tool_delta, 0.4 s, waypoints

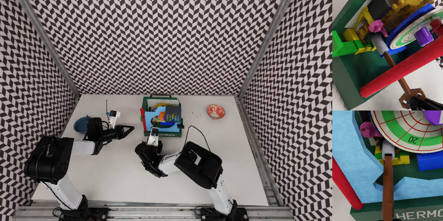R -73 785 471, -2 28 96, 98 19 -3, 6. L -185 751 499, 84 24 49, 50 -70 -52, 23. Camera 870, 0 77 64, 100 0 0

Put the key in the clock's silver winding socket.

R501500502500500499494 L500502500500500500501
